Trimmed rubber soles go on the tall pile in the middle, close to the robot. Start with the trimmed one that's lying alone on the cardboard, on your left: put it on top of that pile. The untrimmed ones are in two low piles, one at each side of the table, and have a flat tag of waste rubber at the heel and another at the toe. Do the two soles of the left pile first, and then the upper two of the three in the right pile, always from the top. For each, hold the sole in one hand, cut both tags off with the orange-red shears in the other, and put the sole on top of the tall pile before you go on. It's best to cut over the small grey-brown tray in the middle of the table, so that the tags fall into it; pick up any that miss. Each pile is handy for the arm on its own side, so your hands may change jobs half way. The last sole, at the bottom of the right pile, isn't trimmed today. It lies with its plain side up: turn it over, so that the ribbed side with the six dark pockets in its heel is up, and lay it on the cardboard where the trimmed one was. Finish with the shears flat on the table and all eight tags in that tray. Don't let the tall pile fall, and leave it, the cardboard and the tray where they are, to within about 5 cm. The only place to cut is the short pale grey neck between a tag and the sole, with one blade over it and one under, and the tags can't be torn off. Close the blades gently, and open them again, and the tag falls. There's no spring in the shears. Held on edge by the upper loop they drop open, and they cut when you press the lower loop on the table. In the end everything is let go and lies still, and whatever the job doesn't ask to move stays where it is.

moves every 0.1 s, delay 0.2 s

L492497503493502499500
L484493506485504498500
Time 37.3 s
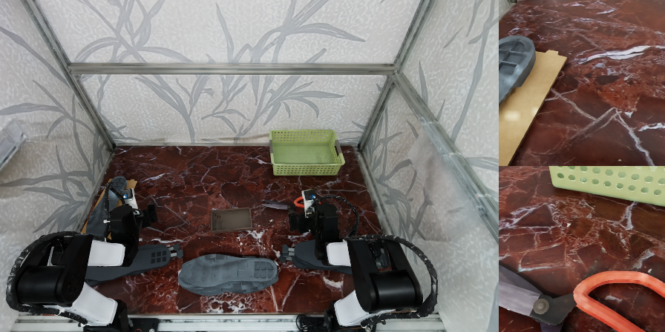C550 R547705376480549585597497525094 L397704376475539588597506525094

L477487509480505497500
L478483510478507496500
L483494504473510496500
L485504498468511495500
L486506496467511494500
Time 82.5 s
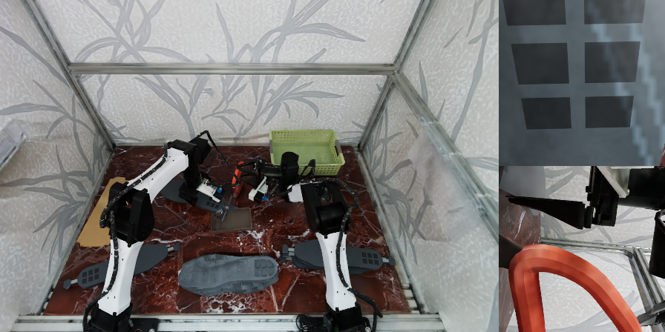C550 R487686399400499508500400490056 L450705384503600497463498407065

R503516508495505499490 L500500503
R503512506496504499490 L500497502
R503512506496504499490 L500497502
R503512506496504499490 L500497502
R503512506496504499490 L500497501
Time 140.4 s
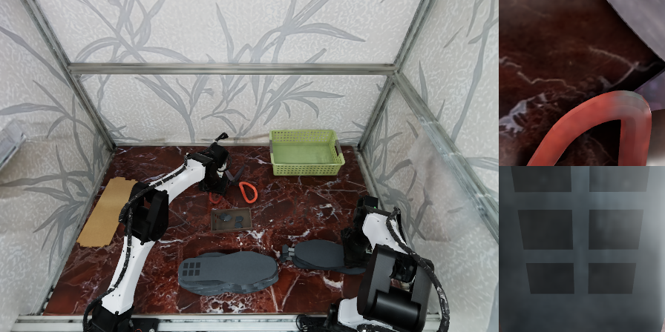C550 R580712332501600499488499401065 L466719402507596527597499476057

L499472498500501501490
L499458498501502501490
L500457500
L503446505509506499490
L507433513516510498490
L509424516520512497490
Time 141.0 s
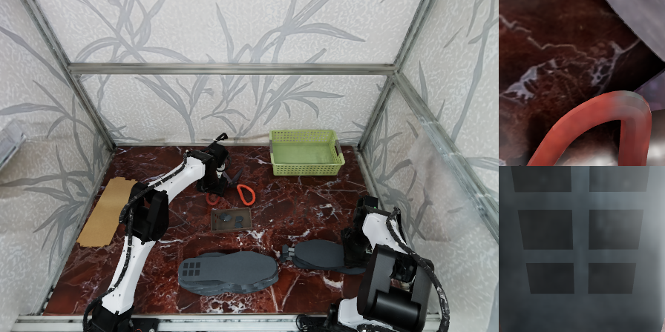C550 R580712332501600499488499401065 L464717398503598520597502476057

L510426515519510496490
L511429515518507494490
L513421517521509494490
L513428516520508494490
L513431515519506493490
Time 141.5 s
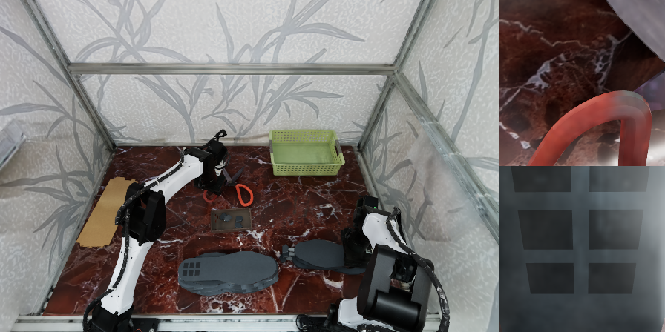C550 R580712332501600499488499401065 L462712399501597523594507466057

L514421516522509493490
L516425517521508493490
L516429517521507492490
L516428518521506492490
L516432517520505492490
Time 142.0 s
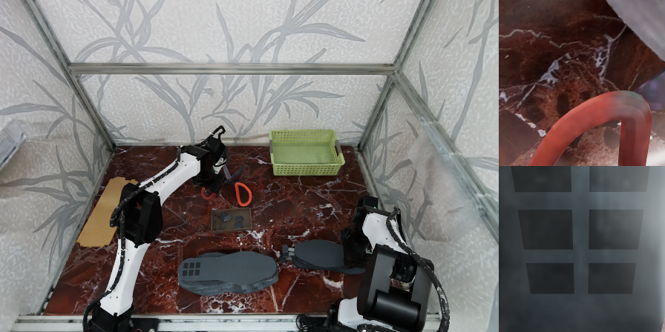C550 R580712332501600499488499401065 L462707399501596527591510460057

L517422519525510492490
L516423519524509492490
L516425519523507491490
L517429520522504490490
L518422520525509491490
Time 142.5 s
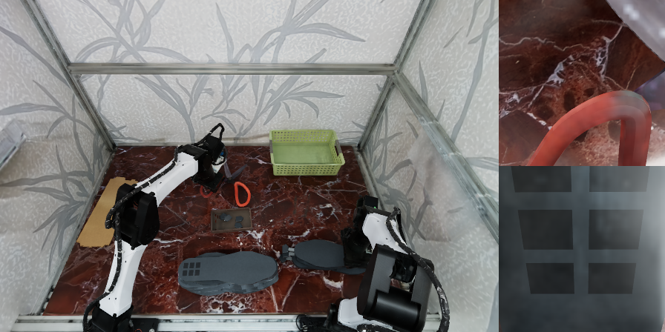C550 R580712332501600499488499401065 L461703399502595531588513454057

L517425518524508491490
L517426518523507491490
L517428518522504490490
L518426519526509491490
L518428518525508491490
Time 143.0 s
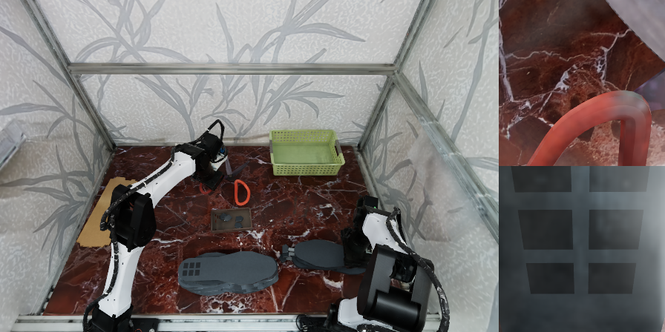C550 R580712332501600499488499401065 L461700400504593535585515449057

L518428518524507491490
L519428520523504490490
L519430519522503489490
L518432517521503489490
L518432516520502489490
